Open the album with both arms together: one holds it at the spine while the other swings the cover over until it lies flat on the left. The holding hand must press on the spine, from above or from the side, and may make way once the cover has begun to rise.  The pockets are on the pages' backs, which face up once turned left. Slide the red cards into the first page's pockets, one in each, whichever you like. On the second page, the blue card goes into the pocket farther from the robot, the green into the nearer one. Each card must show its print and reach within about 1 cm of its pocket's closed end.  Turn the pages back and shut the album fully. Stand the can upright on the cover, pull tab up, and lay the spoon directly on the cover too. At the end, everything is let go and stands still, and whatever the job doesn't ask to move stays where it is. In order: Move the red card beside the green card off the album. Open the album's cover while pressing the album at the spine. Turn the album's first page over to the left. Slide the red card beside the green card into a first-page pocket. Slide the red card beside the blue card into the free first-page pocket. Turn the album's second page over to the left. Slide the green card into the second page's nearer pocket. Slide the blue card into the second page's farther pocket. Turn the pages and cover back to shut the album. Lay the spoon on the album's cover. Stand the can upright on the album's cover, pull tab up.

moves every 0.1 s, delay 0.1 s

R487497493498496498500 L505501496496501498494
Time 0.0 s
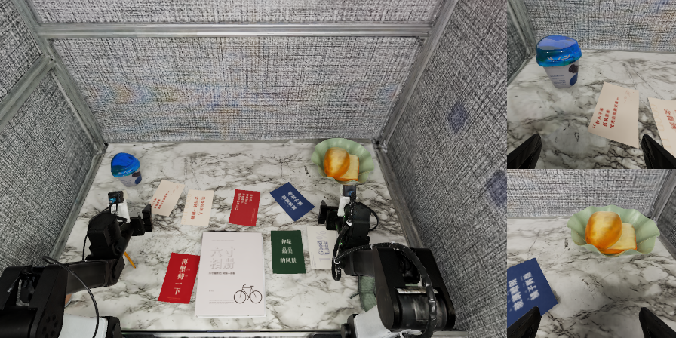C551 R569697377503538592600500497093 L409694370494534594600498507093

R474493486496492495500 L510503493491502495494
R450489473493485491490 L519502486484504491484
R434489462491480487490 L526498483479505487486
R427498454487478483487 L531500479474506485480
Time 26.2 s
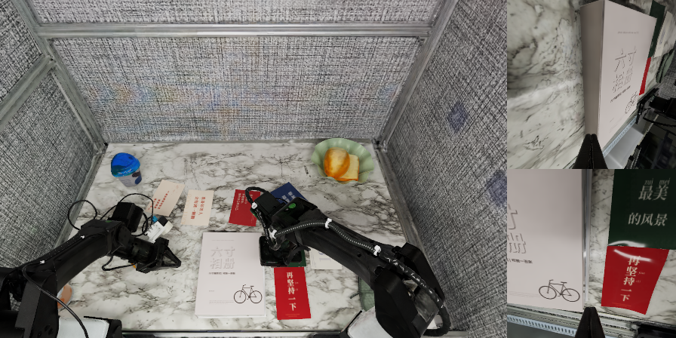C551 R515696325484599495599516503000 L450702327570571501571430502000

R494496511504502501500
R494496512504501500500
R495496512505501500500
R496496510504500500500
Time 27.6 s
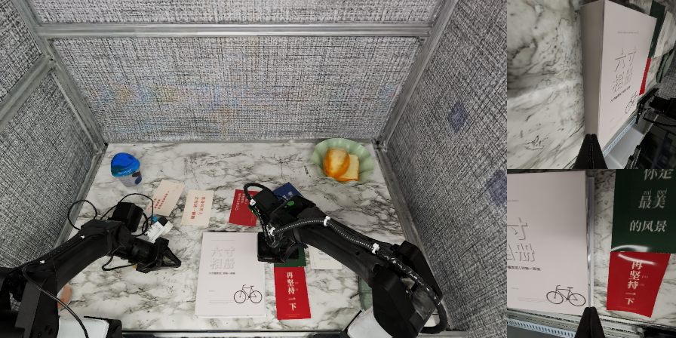C551 R514695327482598499598518501000 L450702327570571501571430502000

R500533502500497499500 L511522499
R502537499 L512519503
R500532501 L512513510503498500500
R501531501 L513512510504499500500
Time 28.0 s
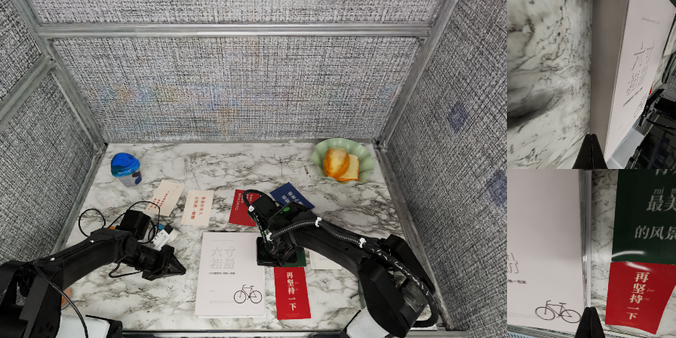C551 R513704328484599498599517502000 L453709325570572499572430505000

R501525501 L510509508503499500500
R500521501 L509507508503498499500
R499518500 L510506507503498499500
R500516499 L509505506
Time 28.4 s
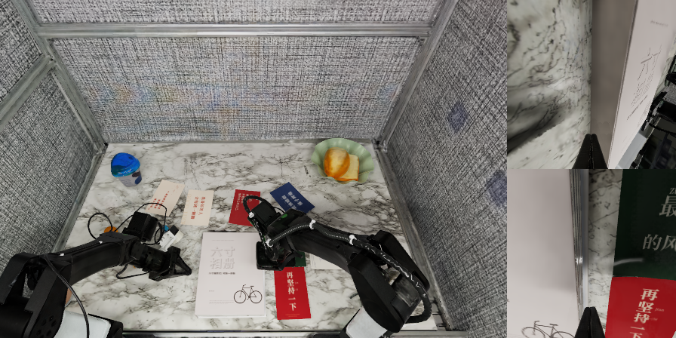C551 R513711328483599499598517503000 L457713325570572500572430504000

R499513497 L508503505
R498509497 L508500506
R497507496 L509500505
R495505495 L510500504
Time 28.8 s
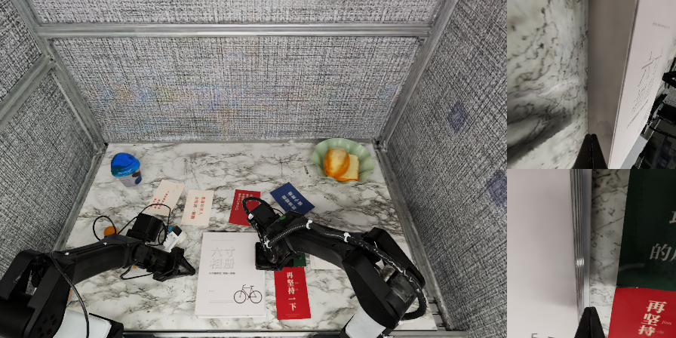C551 R512713329482598500598518503000 L459714326570571501571430504000

R496504495 L507501504
R495503497 L506500504
R494501499 L506500504
R494500499 L505500503
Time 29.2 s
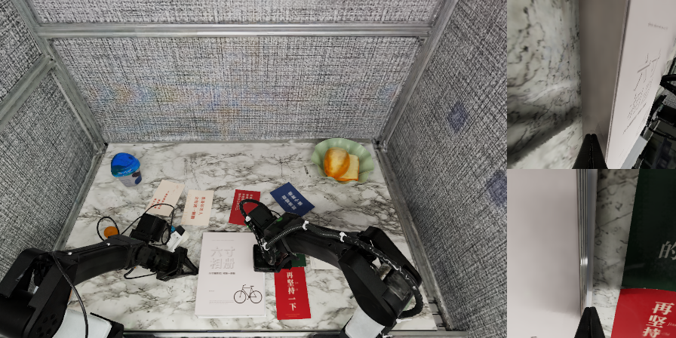C551 R511714328483599499598517503000 L461714326570571501571430504000

R496500499 L503500503
R498500499 L501500503
R498500499 L501500503
R498500498 L501500503
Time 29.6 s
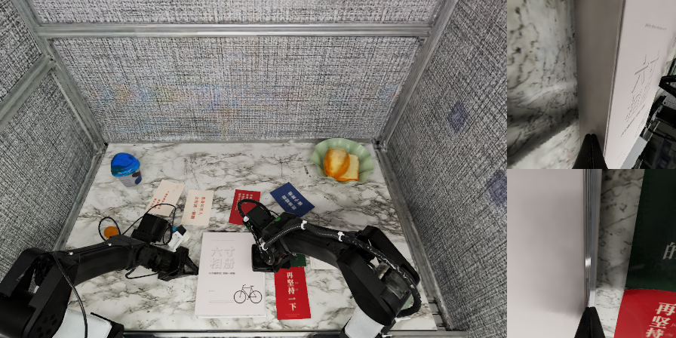C551 R510714329483599499599517503000 L462714326570571501571430504000

R498500498 L501500502
R498500498 L501500502
R498500498
R499500499
hold
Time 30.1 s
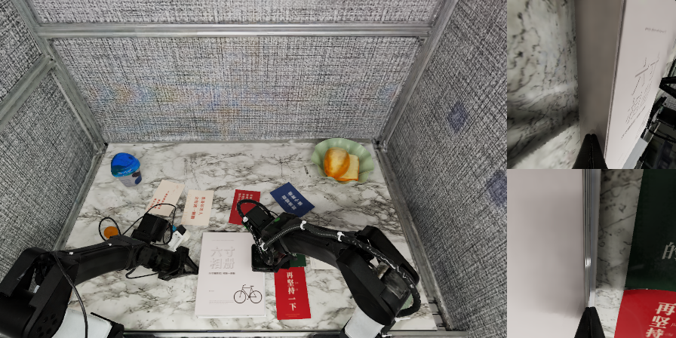C551 R510714329484599499599516503000 L462714327570572502572430504000

hold
R498500499 L502499500
R497500499 L503499500
R497496499499500502500 L503499500
R498492499499500503500 L503498500
R497482499500500505500 L503498500
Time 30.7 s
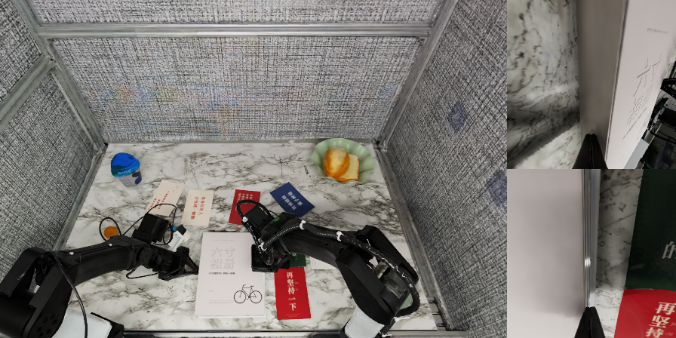C551 R510714328485599499599516503000 L462715327569572502572431504000

R497474500500500507500 L503498500
R496472500500500507500 L503498500
R495470501501500508500 L503498500
R498475500501500506500 L502498500
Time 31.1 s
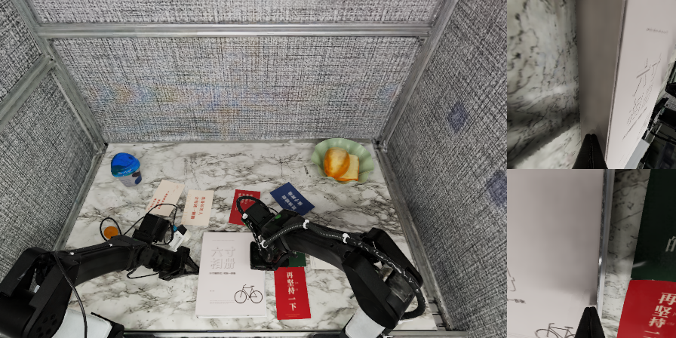C551 R508709328480598499598521503000 L462715327569572502572431504000

R503480497500500504500
R504482498500500503500
R504483499500500503500
R504484500500500503500
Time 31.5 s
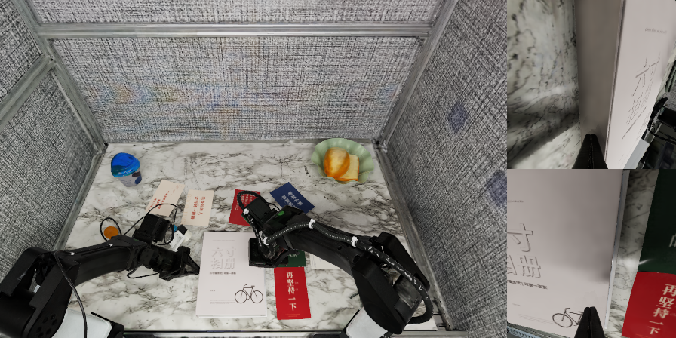C551 R506704328475597498597525503000 L463714327569572502572431503000

R504484500500500503500
R504484499501500503500
R503485499501500503500
R504488499
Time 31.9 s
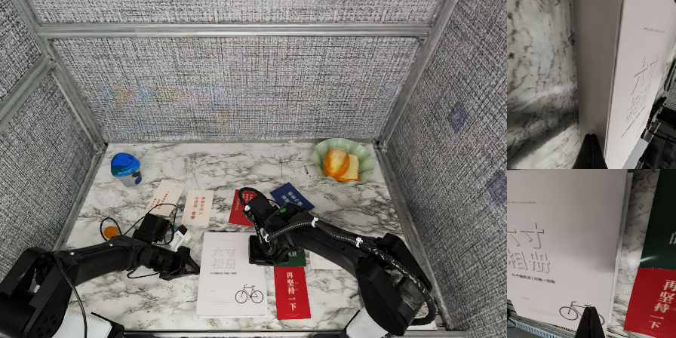C551 R506702328473596497596527502000 L463714327570572502571430503000

R504491500
R505493500
R505493501
R505493501
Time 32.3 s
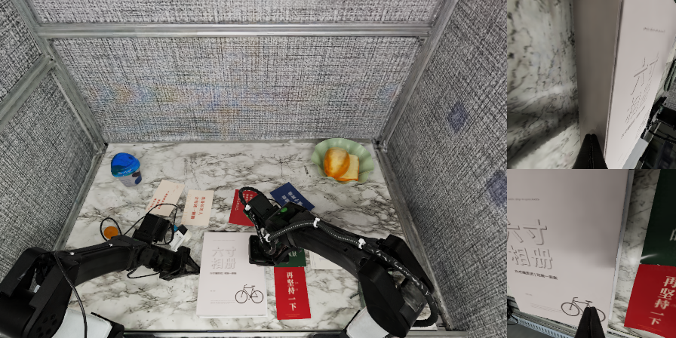C551 R506701328472596497596528502000 L463714327570572502571430503000

R504494501
R503497500
hold
hold
